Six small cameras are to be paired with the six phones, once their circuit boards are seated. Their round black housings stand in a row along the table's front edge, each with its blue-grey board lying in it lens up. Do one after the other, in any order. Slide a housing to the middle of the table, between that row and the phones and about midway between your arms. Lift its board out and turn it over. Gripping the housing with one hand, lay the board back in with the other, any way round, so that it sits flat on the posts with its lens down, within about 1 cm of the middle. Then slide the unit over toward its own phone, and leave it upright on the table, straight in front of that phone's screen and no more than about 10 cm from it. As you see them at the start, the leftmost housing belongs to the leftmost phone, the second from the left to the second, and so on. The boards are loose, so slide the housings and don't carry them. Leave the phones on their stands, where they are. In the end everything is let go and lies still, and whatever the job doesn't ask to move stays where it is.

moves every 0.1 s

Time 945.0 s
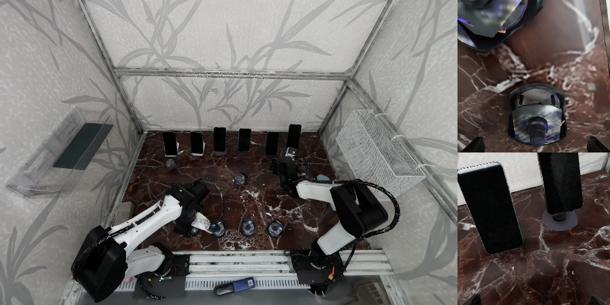C551 R571688391518546587596510476084 L464699315498600500466499406084

R473518472481517504500
R472517474482517503500
R485521476484515501500
R486521474484514499500
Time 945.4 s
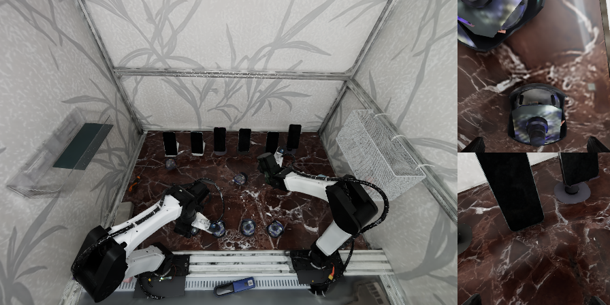C551 R556689386523559577592513463084 L464699315498600500466499406084

R484518473485515499500
R475511475485515501500
R481509478489512500500
R485512475487512499500
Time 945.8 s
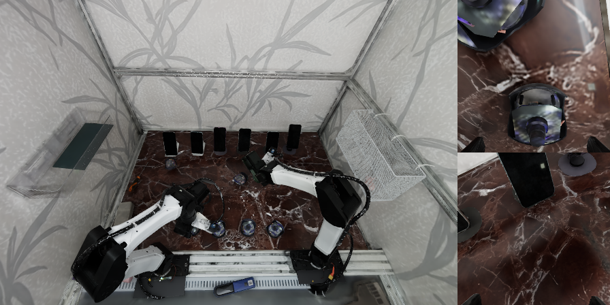C551 R545689383525567570588514455084 L464699315498600500466499406084

R484515473485512499500
R475514474484513500500
R478514474486510500500
R479517471485511500500
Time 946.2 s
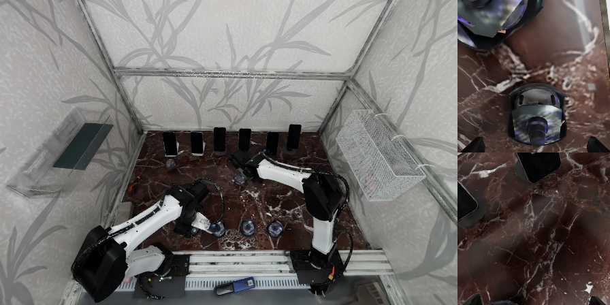C551 R534690380528575560583513445084 L464699315498600500466499406084

R480520470484512499500
R475520472484512499500
R482518473486509498500
R489517473487509497500
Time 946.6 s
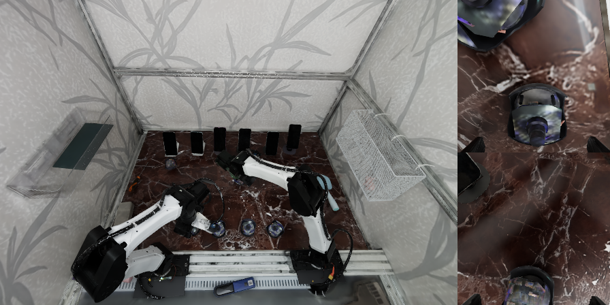C551 R523693376528582551577513438084 L464699315498600500466499406084

R494516476488508496500
R493515479489508496500
R494516479489506495500
R497515480490505495500
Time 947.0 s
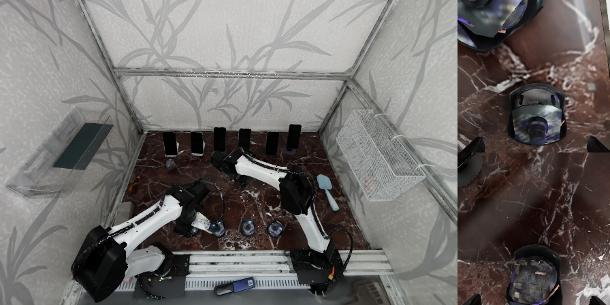C551 R517695374528585545573511433084 L464699315498600500466499406084

R500513482491505495500
R502512483492504494500
R502511484493503494500
R502511486493504494500
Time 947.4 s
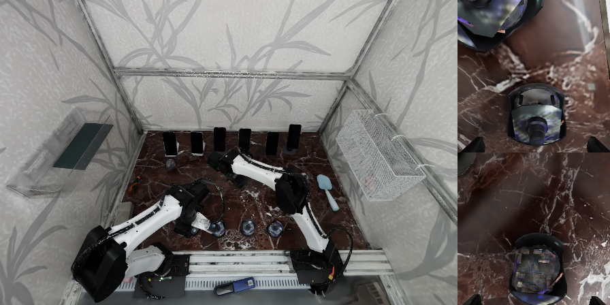C551 R514696373528587540571510430084 L464699314498600500466499406084

R502510488493505494500
R503509490493505494500
R507510488494504493500
R510510487494502492500
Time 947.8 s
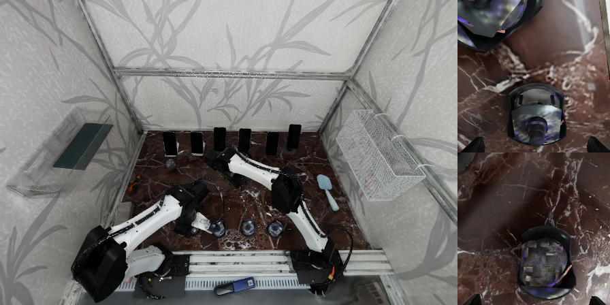C551 R512697373528588538568510427084 L464699314498600500466499406084

R511509487494501492500
R510509488494501492500
R509509488495501493500
R509509489495501493500
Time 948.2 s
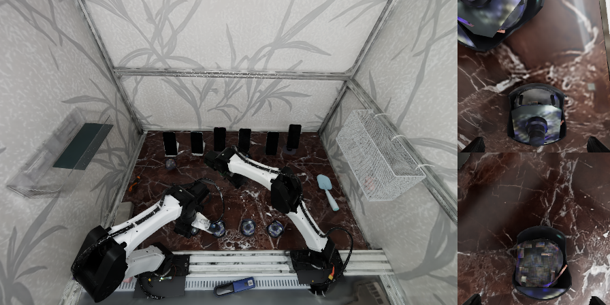C551 R513697373530588537567508426084 L464699314498600500466499406084

R509508489496500494500
R507506492497500495500
R505503495498500497500
R504503497
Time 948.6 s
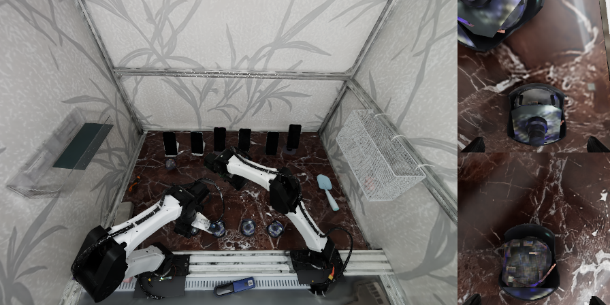C551 R514698370534588534567503426084 L464699314498600500466499406084

R503503499
R502502500
R501502500
hold
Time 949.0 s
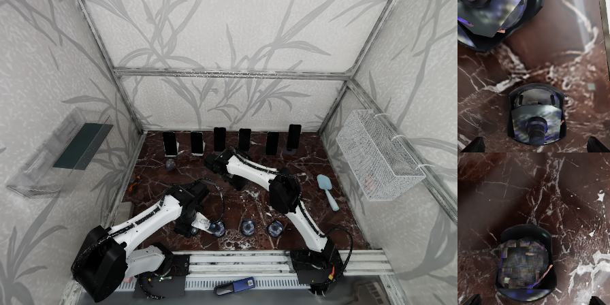C551 R514699370535588534567502426084 L464699314498600500466499406084

hold
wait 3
R497503503
R494506505501499501500
R493511509
